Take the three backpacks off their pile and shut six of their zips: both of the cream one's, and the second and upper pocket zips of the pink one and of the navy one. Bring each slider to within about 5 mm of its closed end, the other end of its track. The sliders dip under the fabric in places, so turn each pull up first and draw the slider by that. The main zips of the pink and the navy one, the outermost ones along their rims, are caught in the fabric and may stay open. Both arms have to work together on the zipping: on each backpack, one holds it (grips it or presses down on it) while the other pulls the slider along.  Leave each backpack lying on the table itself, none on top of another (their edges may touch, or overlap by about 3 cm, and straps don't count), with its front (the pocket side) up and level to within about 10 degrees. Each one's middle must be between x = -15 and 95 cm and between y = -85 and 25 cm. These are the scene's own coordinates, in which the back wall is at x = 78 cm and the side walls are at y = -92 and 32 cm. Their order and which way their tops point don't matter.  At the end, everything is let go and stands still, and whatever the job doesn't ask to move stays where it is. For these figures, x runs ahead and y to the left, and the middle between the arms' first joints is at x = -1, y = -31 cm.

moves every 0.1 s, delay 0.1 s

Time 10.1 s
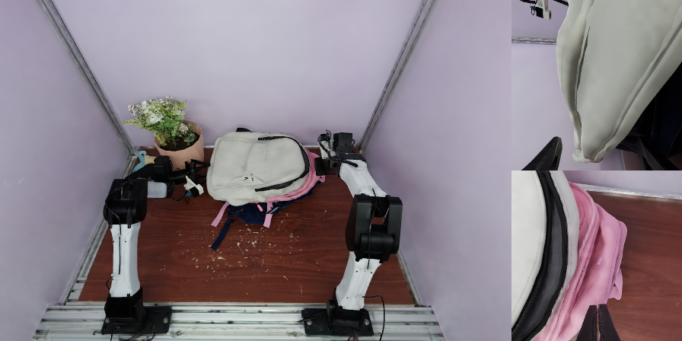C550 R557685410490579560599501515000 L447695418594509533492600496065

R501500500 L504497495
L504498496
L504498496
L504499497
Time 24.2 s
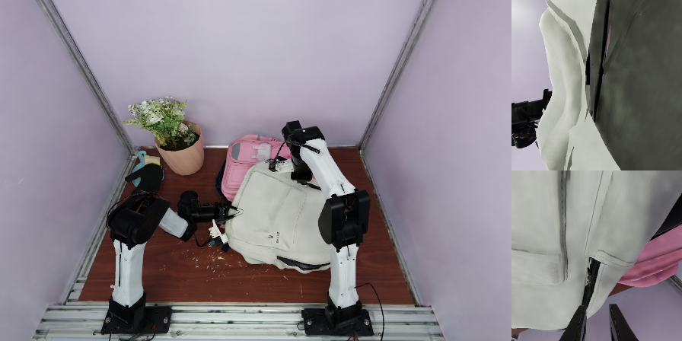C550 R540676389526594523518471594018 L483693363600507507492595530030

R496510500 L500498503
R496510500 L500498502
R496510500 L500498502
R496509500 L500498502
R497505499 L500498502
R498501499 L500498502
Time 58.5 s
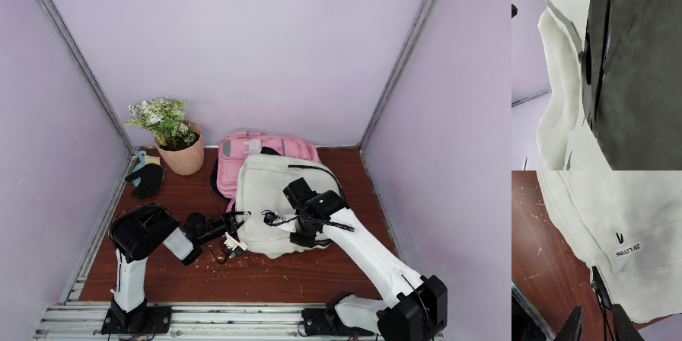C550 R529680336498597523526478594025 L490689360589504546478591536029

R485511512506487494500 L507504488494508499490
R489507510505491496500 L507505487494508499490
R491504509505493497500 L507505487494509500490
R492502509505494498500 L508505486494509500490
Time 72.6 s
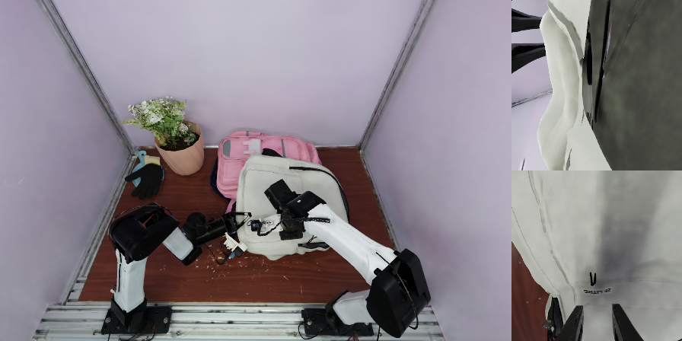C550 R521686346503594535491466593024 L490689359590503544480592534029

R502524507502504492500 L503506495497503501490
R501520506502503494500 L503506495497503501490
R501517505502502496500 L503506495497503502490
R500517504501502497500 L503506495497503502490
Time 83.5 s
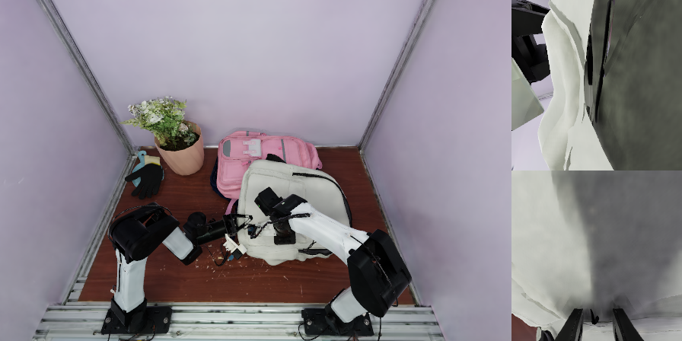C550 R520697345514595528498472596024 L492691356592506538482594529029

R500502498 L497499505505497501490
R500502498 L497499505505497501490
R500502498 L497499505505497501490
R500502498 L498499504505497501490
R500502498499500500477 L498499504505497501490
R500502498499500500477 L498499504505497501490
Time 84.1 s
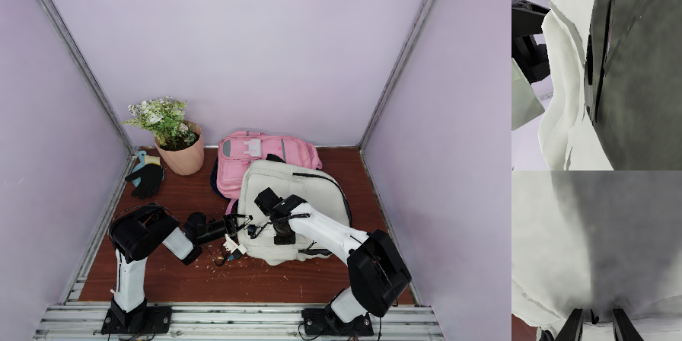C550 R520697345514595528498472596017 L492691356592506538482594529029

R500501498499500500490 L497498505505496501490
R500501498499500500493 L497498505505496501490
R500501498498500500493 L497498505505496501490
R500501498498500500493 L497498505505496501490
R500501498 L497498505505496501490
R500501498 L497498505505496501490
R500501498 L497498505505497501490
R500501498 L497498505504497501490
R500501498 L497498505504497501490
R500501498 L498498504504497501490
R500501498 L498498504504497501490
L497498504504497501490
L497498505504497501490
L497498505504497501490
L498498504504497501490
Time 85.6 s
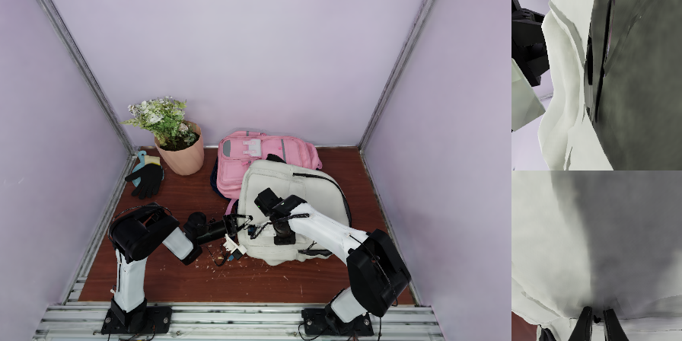C550 R520698345515595528498472596008 L492691356592506538481594530029

L498498504504497501490
L498498504504497501490
L497498505504497500490
L497498505504497500490
L497498505504497500490
L498498504504497500490
L498498504504497500490
L498498503504497500490
L498498504504497500490
L498498504504497500490
L498498504504497500490
L498498504504497500490
L498498504504497500490
L497498504504498500490
R499498499500498507493 L498498504504498500490
R499496499499496514493 L498498503503498500490
R498495498499493521493 L498498503503498500490
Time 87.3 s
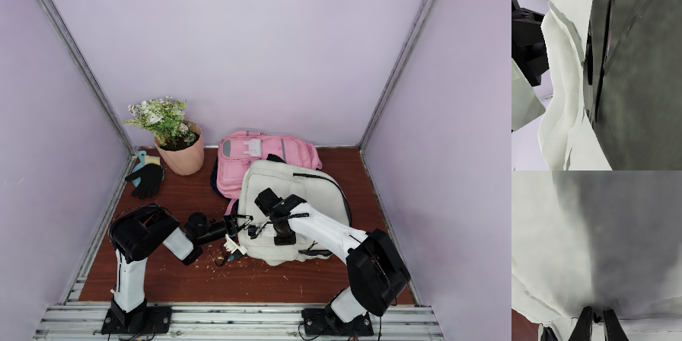C550 R521698344513596526498474597008 L492691356592506538481594530029

R498494498500492525493 L498498503503498500490
R497494498501492525493 L498498504503498500490
R497494498501492525493 L498498504504498500490
R497494499501492524493 L497498504503498500490
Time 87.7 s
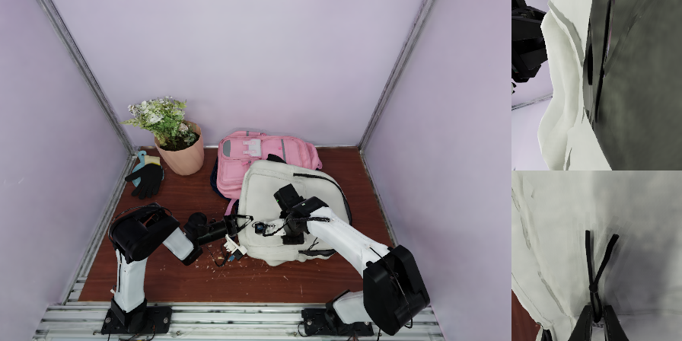C550 R521697344488596524498476597008 L492691356592506538481594530029

R497493499502492524493 L498498504503498500490
R497493499502492524493 L498498503503498500490
R497493499502492525493 L498498504503498500490
R497493499502492525493 L498498504503498500490
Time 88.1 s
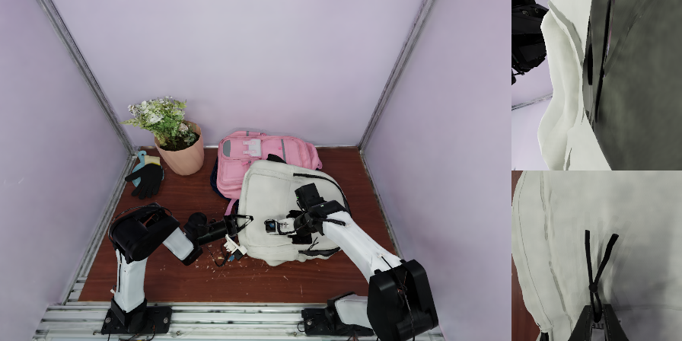C550 R521695343463590520497477597008 L492691356592506538481594530029

R497493499502492525493 L498498503503498500490
R496489513503495518493 L497498504503498500490
R495485528503497511493 L497498504503498500490
R496482541504499505493 L497498504503498500490
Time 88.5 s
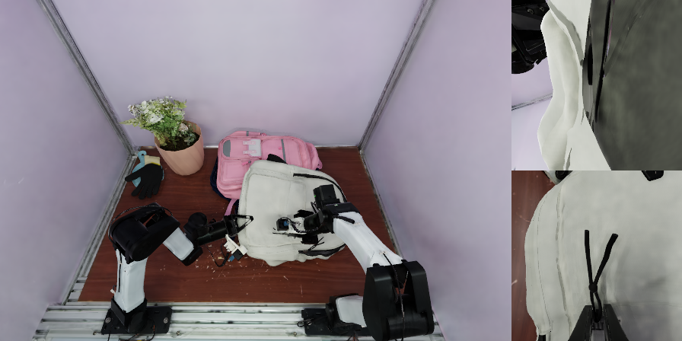C550 R522694344443580516496478597008 L492691356592506538481594530029

R497479548504500502493 L498498503503498500490
R497479549505500502493 L498498502503499500490
R498478549505501501493 L499498501503499500490
R498478549504502501493 L499498501503500500490
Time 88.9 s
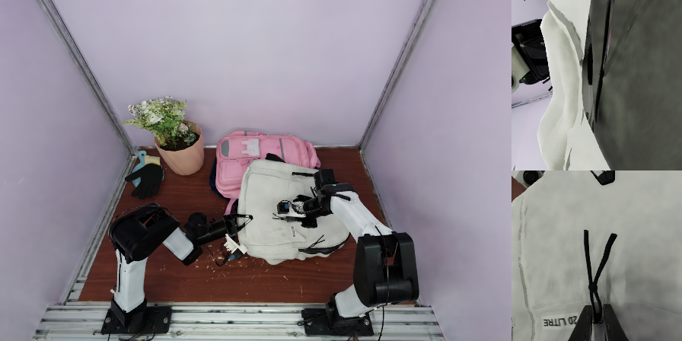C550 R522691357441579514495478598008 L492691357591506540481593530029

R499478550505502501493 L499498500503500500490
R499478550505502501493 L500498499503501500490
R500478550505502501493 L500498499503501500490
R500478547505502501493 L500498499503501500490
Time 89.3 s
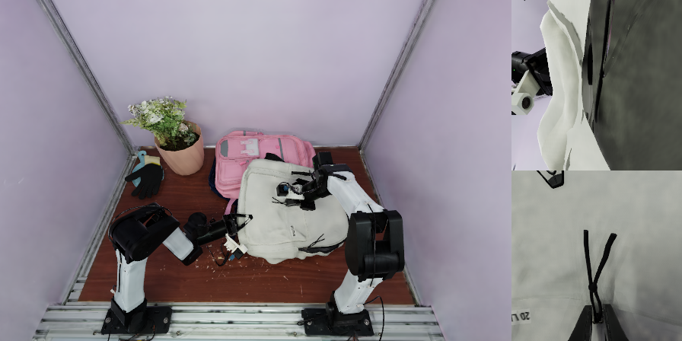C550 R522686370440579514494479598008 L491691357591506541480593530029

R500480542505503500493 L500499499503501500490
R500482536505503500493 L500499499503501500490
R501485526505503500493 L500499499503501500490
R501486524504503500493 L500499499503501501490
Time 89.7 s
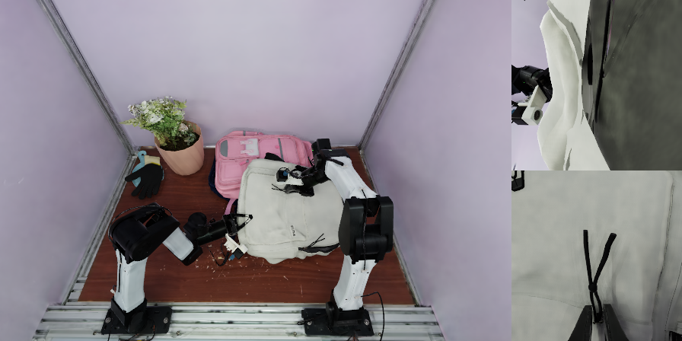C550 R521683381440578514494479598008 L491691357591506541480593530029

R501487522504503500493 L500499499503501500490
R501487523504503500493
R502491520503503499493 L501501497
R503493518503503498493 L501502496501503501490
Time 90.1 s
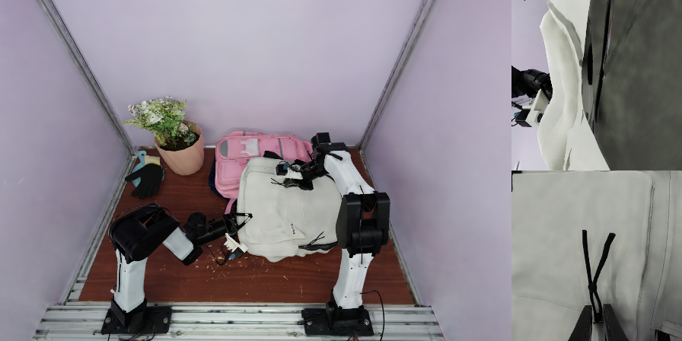C550 R521680385438577514494477597008 L491690358590505542480593531029

R503493517503504498493 L501502495501503501490
R504493517503504498493 L501502495500504501490
R504493517503504498493 L502502495500504501490
R504495516503504497493 L502503494500504501490
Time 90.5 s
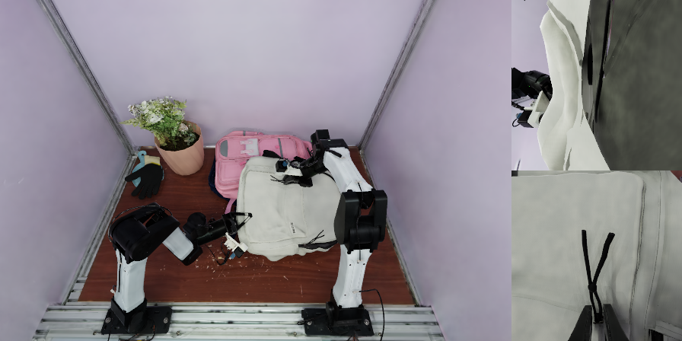C550 R520679387437577513493477597008 L491690358590504543480593531029

R505496515503505496493 L503504493500504502490
R506497514504505496493 L503504493500505502490
R506497514504505496493 L503505493500505502490
R506497513504505496493 L503505493500505502490
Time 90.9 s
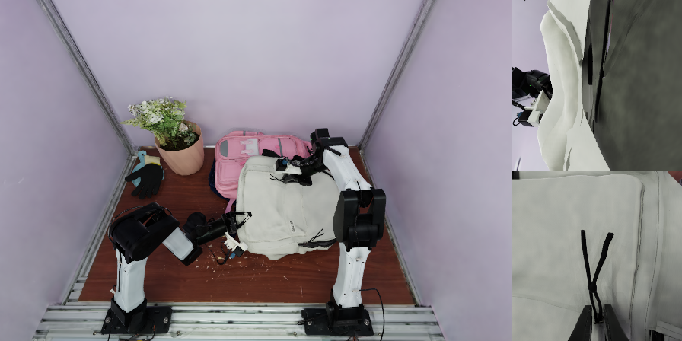C550 R519679388436576513493478597008 L491689359590504544481593531029

R506497513504505496493 L503505493500505502490
R506497513504505496493 L503505493500505502490
R506497513504505496493 L503505493500505502490
R506497513504505496493 L503505493500505502490
R506497513504505496493 L503505493500505502490
R506498513504505496493 L503505494500504502490
R507499511503505496493 L503505493500504502490
R507499510503504497493 L503505493499504502490
R507499510503503497493 L503505493499504502490
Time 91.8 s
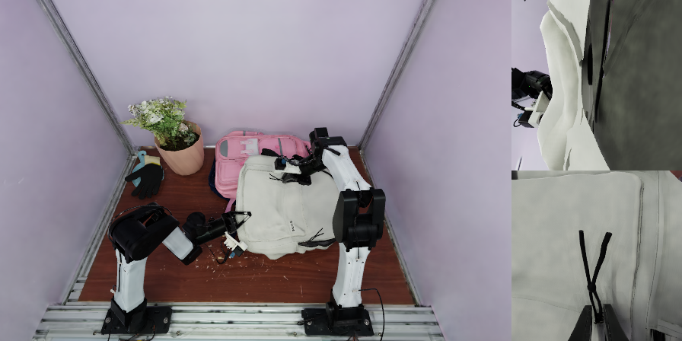C550 R519678388437577513494478597008 L490689359590504544481593532029

R507499510503503497493 L503505493499504502490
R507499509503503497493 L503505493499504502490
R508500509503503497493 L503505493499504502490
R508500509503503497493 L503506493499504502490
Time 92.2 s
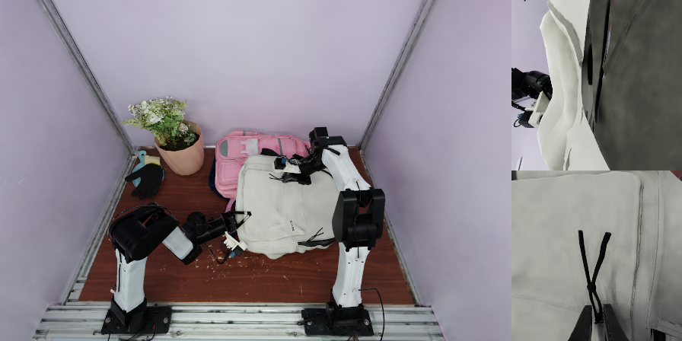C550 R519678389437577513494478597008 L490689360590504544480593532029

R508500508503503497493 L503505493499504502490
R508500508503503497493 L502505494499503502490
R508500508504503497493 L502505494499503502490
R508500508504503497493 L502505494499503502490
R508500509504503497493 L502505494499503502490
R508500508504503497493 L502505494499503502490
R508500508504503497493 L502505494499503502490
R506500506503502498493 L501504496499502501534
R504500504502501498493 L501502498499501500534
R502500503501501499493 L501502498499501500529
R500499498501498500493 L499501502497498499500
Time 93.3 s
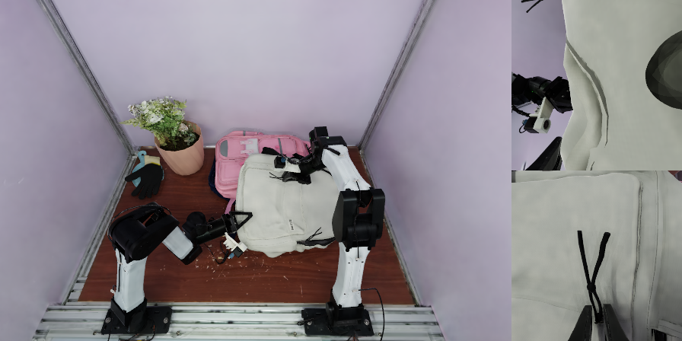C550 R519678390438577515497478598008 L491689358591504541480591536061

R499499497 L498501503496497498500
R499499497501497500493 L498501504495497498500
R499498497501497500493 L484499500494496499500
R499498497502497500493 L469498496493495500500
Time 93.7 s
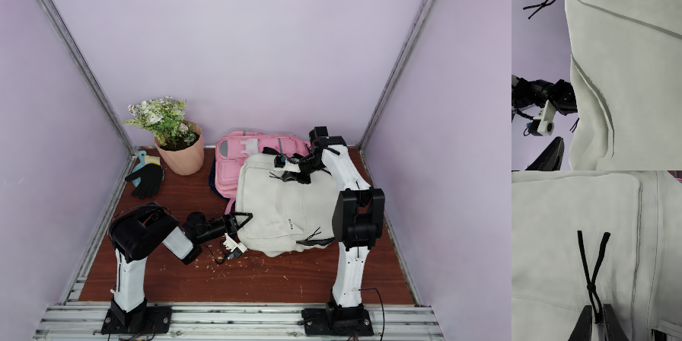C550 R519679390438577515498479598008 L491690357592504540479590537061

R499498496502496500493 L466495495494495499500
R499498496502496500493 L462490503492493498500
R499498496502496500493 L461491507489493499500
R499498496502496500493 L467494507488494499500
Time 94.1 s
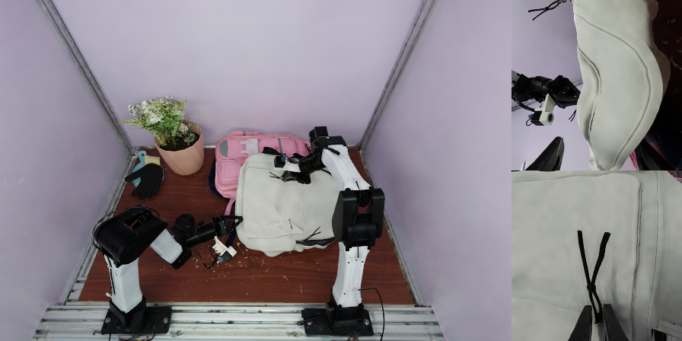C550 R519679390438577515498479598008 L481690355590508542476591534061

R499498496502496500493 L473494518483492498500
R499498496502496500493 L479497529478491497500
R499498496502496500493 L483499530477490497500
R499498496501497500493 L482492538477488496500
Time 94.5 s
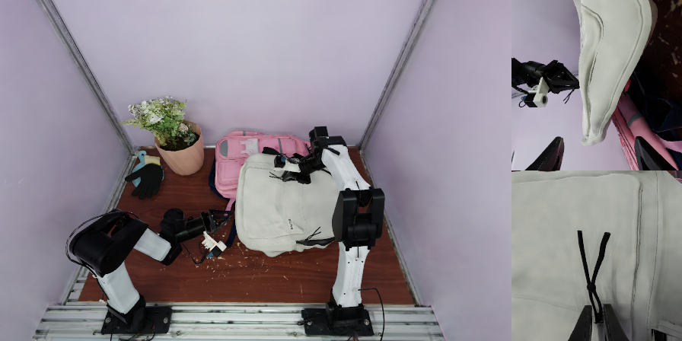C550 R519679390438577515497479598008 L472687359588513546474593524061

R499498497 L482490539476487496500
R499498497 L483490537477488495500
R499498498 L480487537476486495500
R499498498 L478486535474486494500
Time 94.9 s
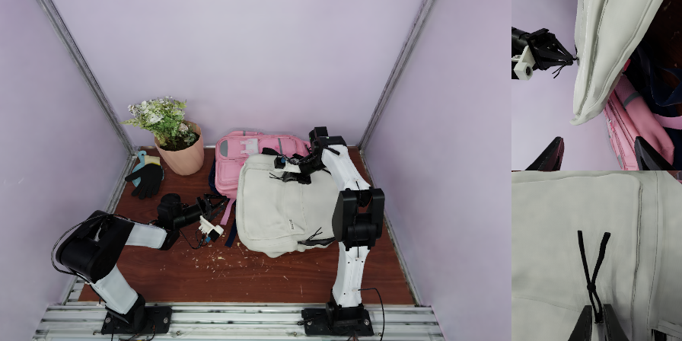C550 R519679390438577514495478597008 L467683371584518551474596509061

R499498498 L479486531476487494500
R499498498 L475481529476486493500
R499498498 L473480526475485493500
R499498498 L474481523476486493500
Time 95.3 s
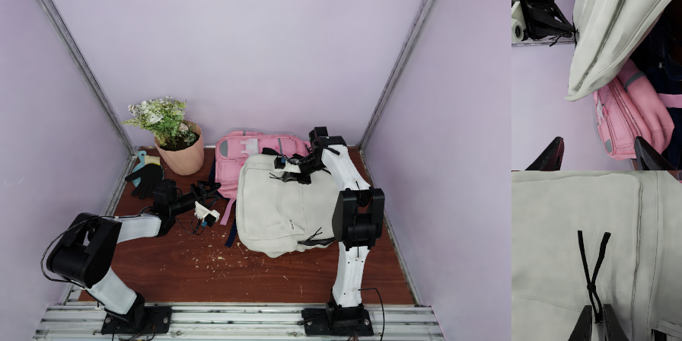C550 R519679390438577514495478597008 L461678380580525555476597491061

R486497491501499499493 L473476520477486493500
R473497484502498498493 L472477516477485493500
R467497480503499497493 L472477514477485492500
R461492475505499496493 L470474511478485492500
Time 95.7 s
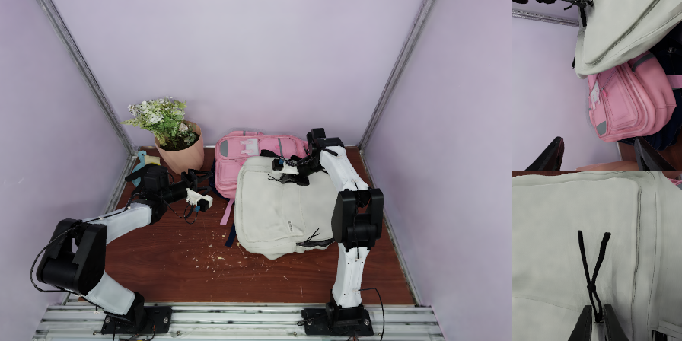C550 R516680387439578513494479598008 L453670386575531559482595474061

R462489478507500496493 L469472508478484491500
R468488481508502497493 L469473506479485491500
R470490481508503498493 L469470501479484491500
R470492479508504499493 L469469498478484491500
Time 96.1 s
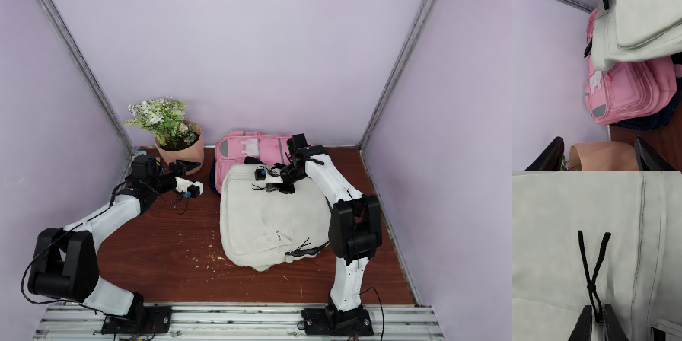C550 R503679378441580512488477597008 L445662389570536562490590459061

R471492480508504499493 L471470495479484491500
R467492482508504500493 L470470490479484490500
R464492486509504502493 L470471486479483490500
R465491490509505503493 L471473485480484490500
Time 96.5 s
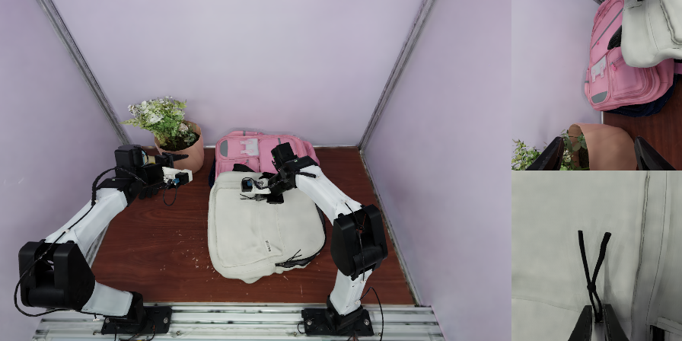C550 R493679368442581513487475596008 L436653388565542564500584446061

R462490496509505504493 L472470481480483489500
R458489503509505506493 L473470478480483489500
R458489506509505507493 L474472476480484489500
R457491508508505507493 L476472472481483489500
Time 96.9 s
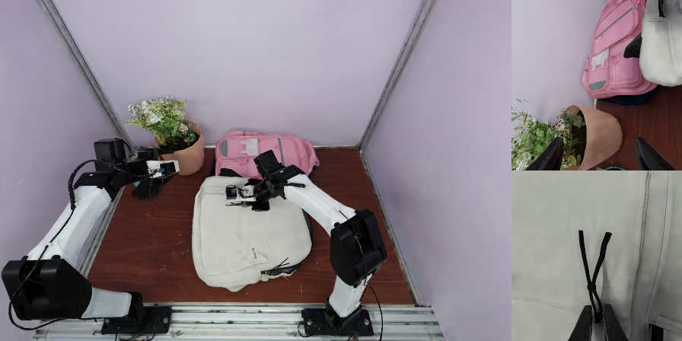C550 R481679363441579515488473595008 L428644383560546565512575435061

R455494509506505507493 L478474468481483489500
R456496511505505507493 L480476467481484489500
R466493514506505507493 L485482476485487491500
R470488515508505507493 L488487478486488491500
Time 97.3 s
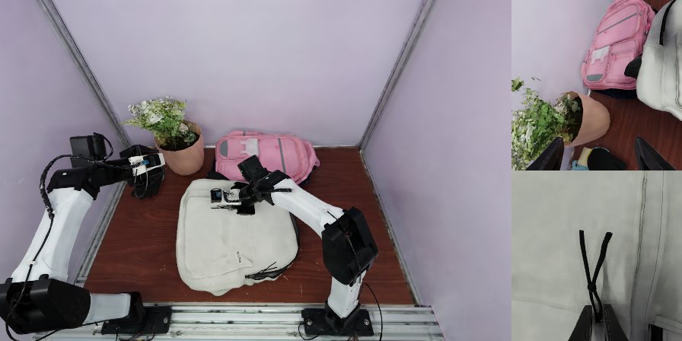C550 R470680360438577514489474596008 L421635376556550566524566429061

R473486515509505507493 L491492479487489492500
R471486513509504507493 L490490480488488492500
R472487512508503507493 L491486482491489493500
R475487513508503507493 L492486485493490494500
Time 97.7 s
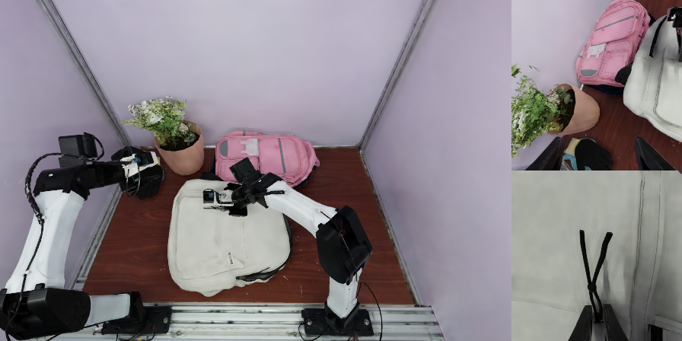C550 R464680359437576515491473596008 L419633370554554564531558425061

R479487514508503506493 L492488488493491495500
R480486514508503506493 L493490489493491495500
R480486513508503506493 L493490490494491495500
R480486513508503507493 L493491490494491495500
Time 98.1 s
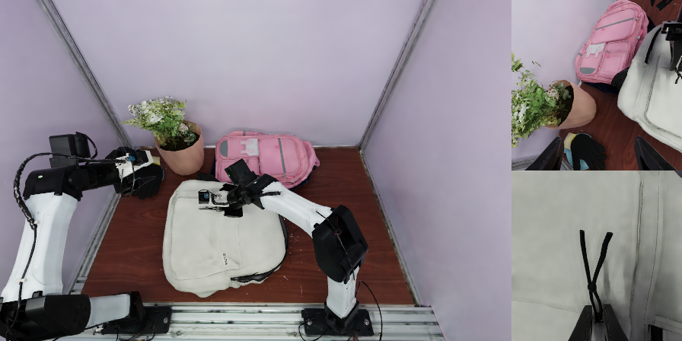C550 R460680359436575515492473596008 L418631367553555564535555424061

R480486512508503507493 L493490491495491495500
R483486513508503506493 L494490493496492496500
R486487513508503505493 L495492495497493496500
R488487514508503505493 L495493497497493496500
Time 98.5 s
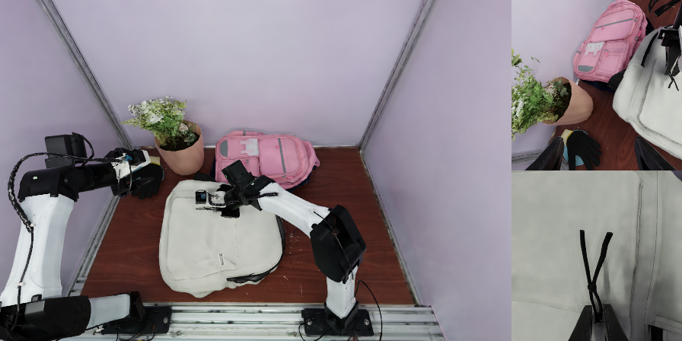C550 R458680359435574516493473596008 L417630365553556564537552423061

R488487514508503505493 L495493498498493497500
R488487514508502505493 L496493498498494497500
R488487513507502505493 L496493498498494497500
R488486513507502505493 L496493499498494497500
R488486513507502505493 L496493499498494497500
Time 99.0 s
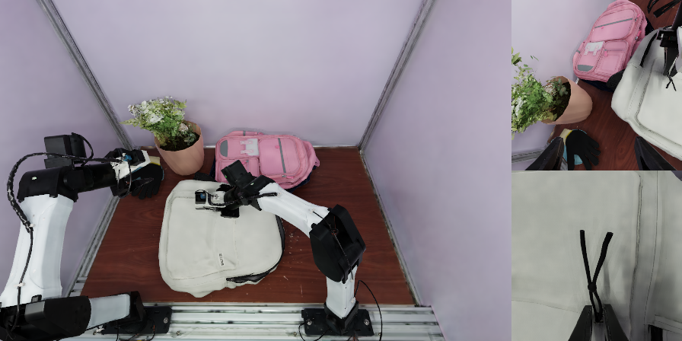C550 R458680359435574516493473596008 L417630364552557563538551423061

R489486512507502505493 L496493499498494497500
R489487512507502505493 L496492499498494497500
R490487512507502505493 L496492499498494497500
R490487512507502505493 L496493499498494497500
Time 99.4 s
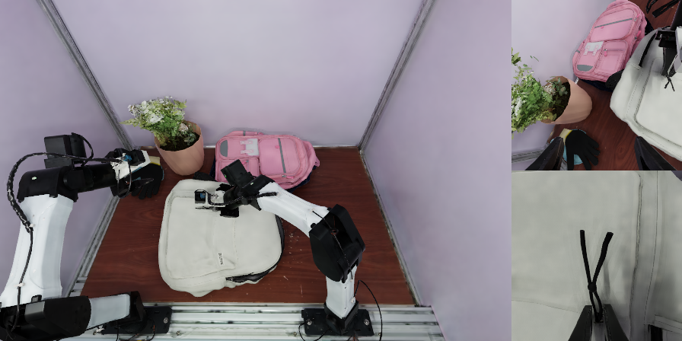C550 R458680359435574516493473596008 L417630364552557563538551423061

R490487511507502505493 L496494500498494497500
R490487511507502505493 L496494500498494497500
R490487512507502505493 L496494500498494497500
R490487511507502505493 L496494500498494497500
R490487512507502505493 L496494500498494497500
R490487511507502505493 L496494500498494497500
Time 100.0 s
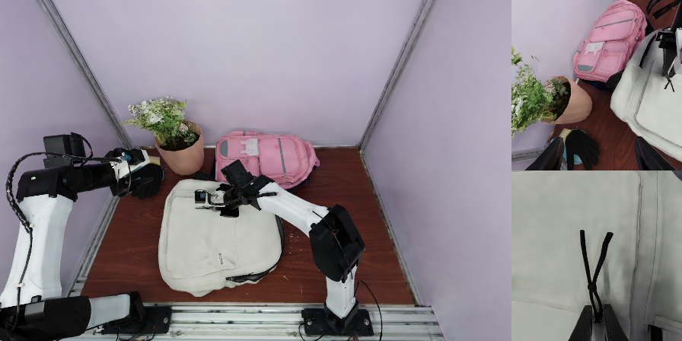C550 R458680359435574517493473596008 L417630364552557564539551423061

R490487511507502505493 L496496500499495498500
R490487511507502505493 L497499500499496499500
R490487512507502505493 L497500499
R489487511507502505493 L497501500
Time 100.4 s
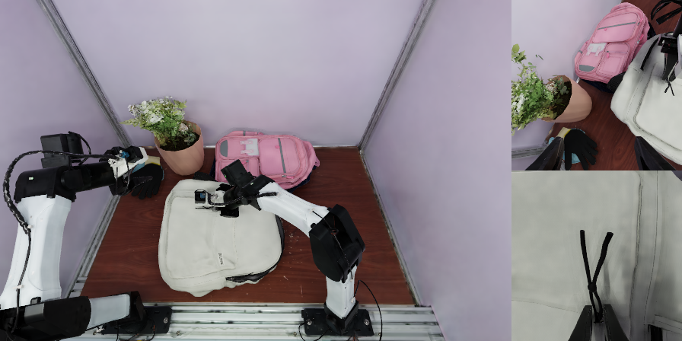C550 R458680359435574517493473596008 L417628364552556565542549424061

R490488511507502505493 L497501500
R491488510507502505493 L497502501
R491489510506501504493 L497502501
R478489507505501506493 L494495488496495499500
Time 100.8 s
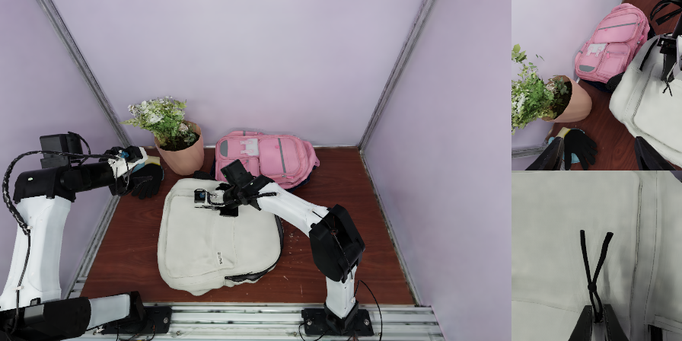C550 R457680360434573518494472596008 L417628364552556565542549424061

R464490504504501508493 L492489474493491497500
R453490502504501510493 L490483463490488495500
R447491502503501512493 L494488469492491496500
R446491506502502513493 L497498480493494497500
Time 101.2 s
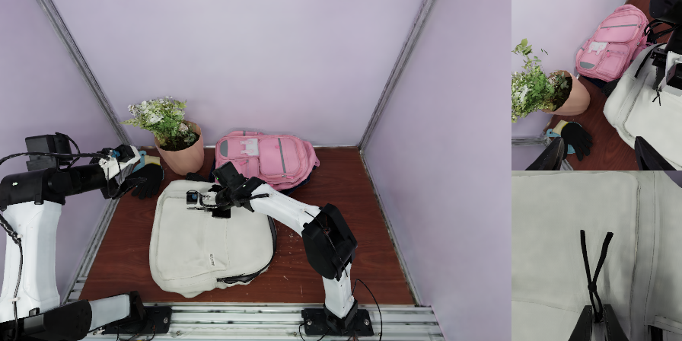C550 R449680358432572516493473596008 L415623358549556567549546426061

R449490510502503514493 L498508492493497498500
R449491512501502514493 L497510499494498499500
R448491511500502515493 L497508501495498499500
R448491510499501515493 L498507503496498500500
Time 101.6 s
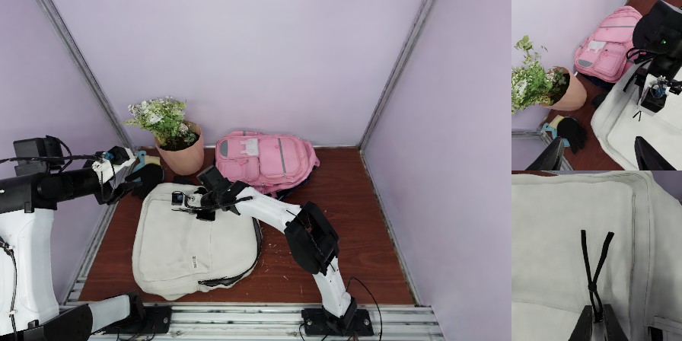C550 R435683358428568514496476597008 L415622353549557566551542425061

R448495508498500516493 L498506503497498500500
R448498507496500516493 L497506504497498500500
R450499507496500515493 L496506504497498500500
R455501508495500514493 L497506504
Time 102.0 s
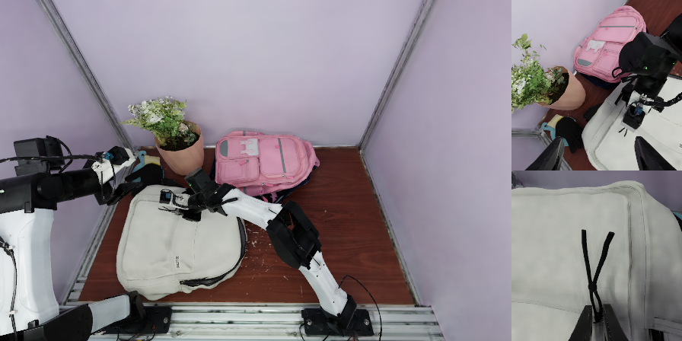C550 R422687359422562509498483599008 L415622353549558566552541425061

R459502508494501513493 L497506504
R463504509493501512493 L497506504
R465507509492501512493 L497506504
R468510508491501511493 L498505504
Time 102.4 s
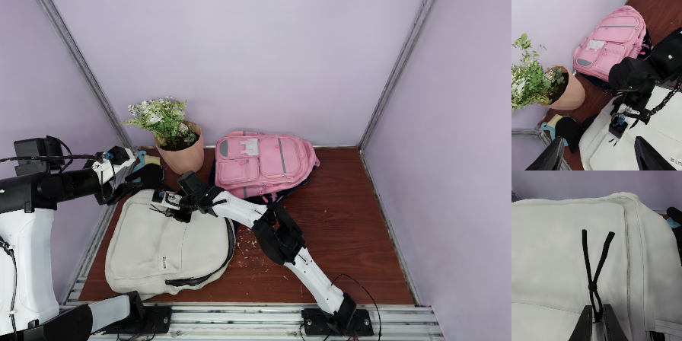C550 R412693361418558504500493600008 L415622353549558566552541425061

R471512508490501510493 L497505504
R473514507490501509493 L497506504
R475517507489501509493 L497505504
R483517505493501507493 L498505503
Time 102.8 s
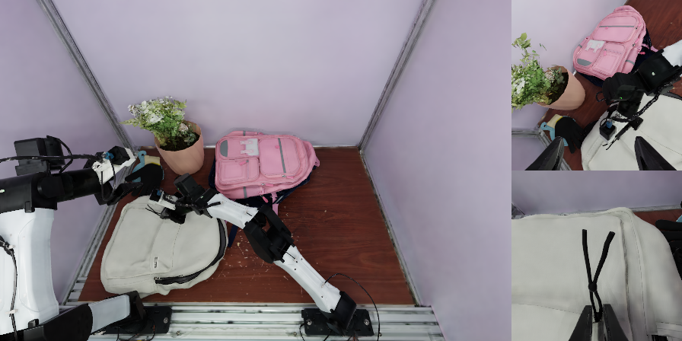C550 R404700363415553498501506600008 L415622353549558565552541425062

R489517504496501506493 L498505503
R495517507499501503493 L497505503
R497521511 L497505503
R498522514 L498505503
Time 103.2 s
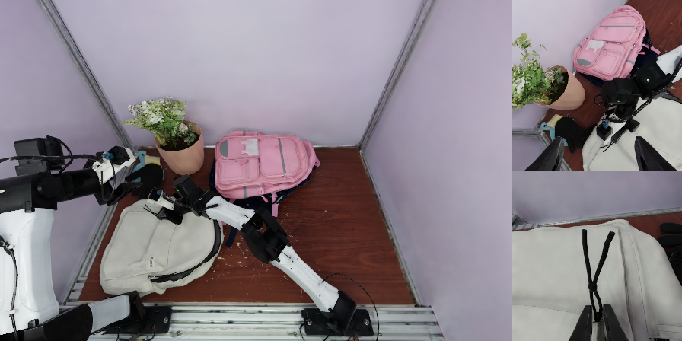C550 R401702363413548495500510600008 L415622353549558565552541425062

R499523515 L497505503
R502523516499502498493 L497505504
R505523518499503497493 L497505504
R507523515499504496493 L497505504
